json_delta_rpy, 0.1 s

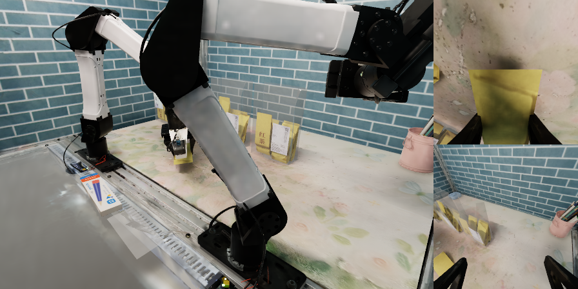R 288 -348 288, 83 48 -27, 50 -87 -2, 90. L 171 76 47, 16 5 -99, -76 64 -9, 51. Camera -292 -502 377, 67 63 -39, 68 -73 0

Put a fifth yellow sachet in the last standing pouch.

{"left": {"position": {"x": 4.5, "y": -4.8, "z": 9.8}, "rotation": {"roll": -3.2, "pitch": -1.3, "yaw": 2.2}, "grip": 0.42}}
